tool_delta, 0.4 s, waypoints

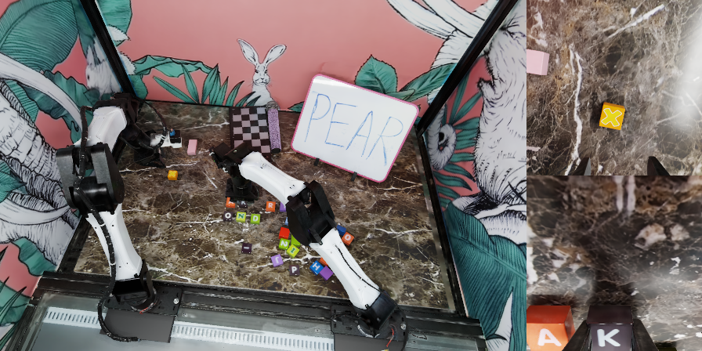R -47 901 471, 1 100 -1, 100 -1 -8, 28. L -311 811 571, 34 94 5, 17 -1 -99, 40. Camera 920, 2 84 54, 100 -2 0

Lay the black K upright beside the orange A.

R498500474501501500515 L500501501500499500501
